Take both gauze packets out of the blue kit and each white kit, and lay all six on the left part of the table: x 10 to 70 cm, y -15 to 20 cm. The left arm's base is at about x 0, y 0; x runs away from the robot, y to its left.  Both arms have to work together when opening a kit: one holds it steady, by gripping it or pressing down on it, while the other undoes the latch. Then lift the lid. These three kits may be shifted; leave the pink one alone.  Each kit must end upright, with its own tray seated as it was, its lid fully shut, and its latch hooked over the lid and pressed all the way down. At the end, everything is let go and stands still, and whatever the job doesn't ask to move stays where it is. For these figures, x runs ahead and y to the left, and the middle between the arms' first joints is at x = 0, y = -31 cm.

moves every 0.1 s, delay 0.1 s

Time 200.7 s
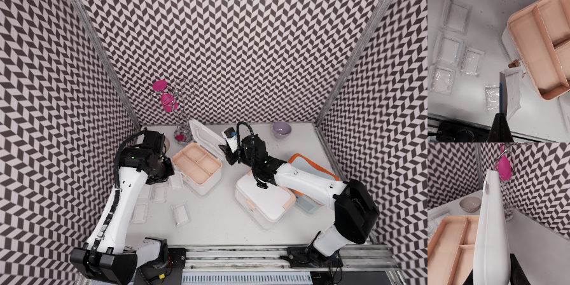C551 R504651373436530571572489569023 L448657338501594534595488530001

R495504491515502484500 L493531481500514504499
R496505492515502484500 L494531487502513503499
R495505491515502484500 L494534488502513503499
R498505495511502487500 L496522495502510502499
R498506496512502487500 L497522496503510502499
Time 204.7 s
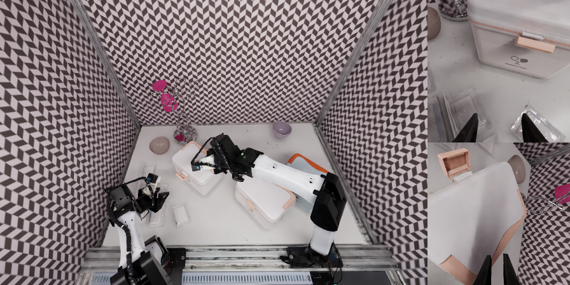C551 R487660363445566551480430569010 L441687337546556569587489451050

R506535493495494495500 L528481522526519490508
R507535491496496496500 L526478521525519490500
R506526495497498498500 L520478517521515492500
R504512497 L513479512515510495500
R502505498 L508483506510506496500
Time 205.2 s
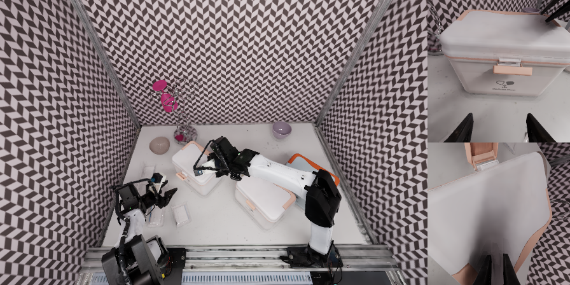C551 R489671362447573544472436572010 L448685343562536570576496435059

R504508496 L507488503506505497500
R505508497 L507492500503504496500
R505510496 L507494499502504496500
R506513495 L506496499501503497500
R507515494 L504498499500502498500
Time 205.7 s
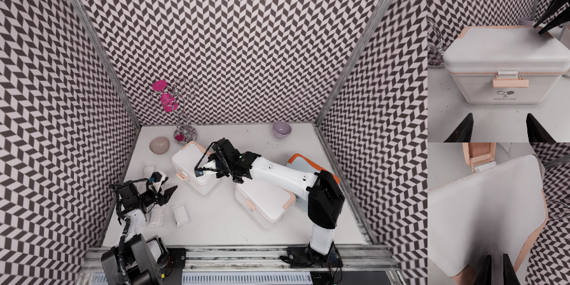C551 R489671362444569546474433570010 L449682344565530570574499432059

R508518492498499498500 L502500500
R508519492497499497500
R508519492496499496500
R507519493496499495500
R507519493495499495500
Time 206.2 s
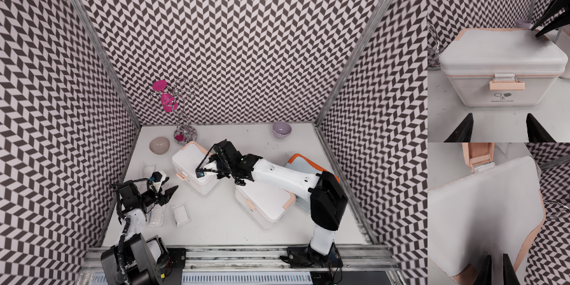C551 R489671361442567547476431569010 L450682344566529569573498431059

R507519493495499495500
R507519493495499495500
R507518493495499495500
R507518493495499495500
R506517494496499495500
R506516494496499496500
R505516494496500496500 L506502505501500499500
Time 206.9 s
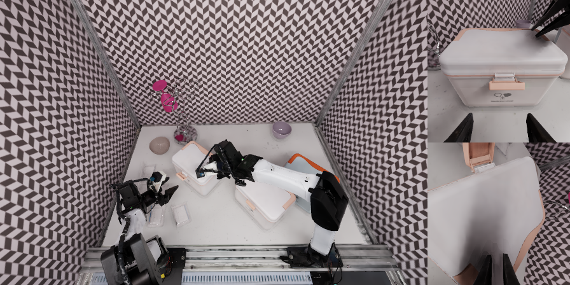C551 R489671361442566547476431568010 L450682344566529569572498431059

R505516494495500495500 L512504510
R505516495495500495500 L515505513502498498500
R505515495495500495500 L510503516503496499500
R505516495495500495500 L505499517504494500500
R505515495495500495500 L499496515504494501500
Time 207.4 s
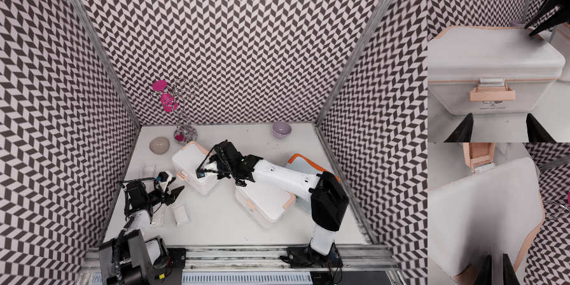C551 R489671361442566547476430568010 L457685346570527566570495428059

R505516495495500495500 L498495513504494501500
R505515495495500495500 L499497512504495500500
R505516495495500495500 L502500510503496500500
R505516495495500495500 L502501510502496500500
R505515495495500495500 L501499511503496501500
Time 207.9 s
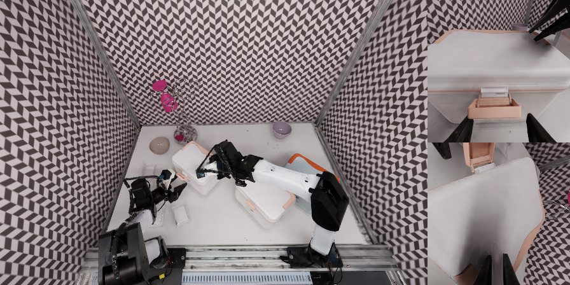C551 R489671361442566547476430568010 L459685349569525568571496430059

R505515495495500495500 L500498510503495501500
R505516495495500495500 L498498508503496501500
R505515495495500495500 L496498506502496501500
R505515495495500495500 L495498505502496501500
R505515495495500495500 L495499504501497501500
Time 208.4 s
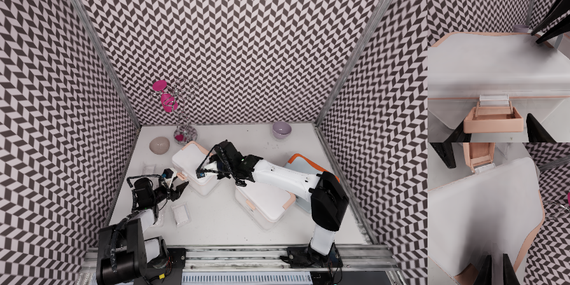C551 R489671361442566547476430568010 L460685350568524569572497430059

R505515495495500495500 L496499503501497501500
R505516495495500495500 L497500503
R505515495495500495500 L497500502
R505515495495500495500
R505515495495500495500
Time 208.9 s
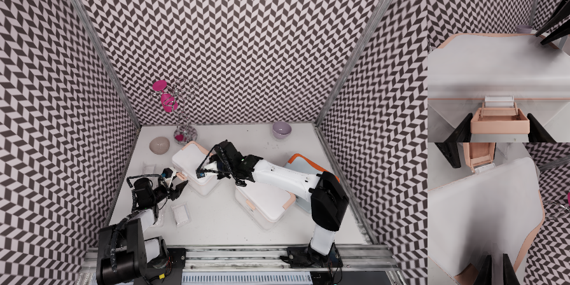C551 R489671361442566547476430568010 L459685352566524571573498432059

R505516495495500495500
R505516495495500495500 L501501499500500500460
R505515495495500495500 L501501499500500500460
R505515495495500495500 L500500500500500500460
R505516495495500495500 L500500500500500500460
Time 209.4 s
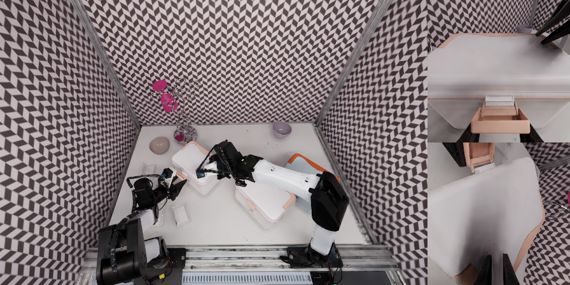C551 R489671361442566547476430568010 L459685351566524571574498432042

R505515495495500495500 L500500500500500500460
R505516495495500495500 L500500500494500505490
R505516495495500495500 L499500499488500510490
R505515495495500495500 L499499499482500515490
R505515495495500495500 L499500498480500517490
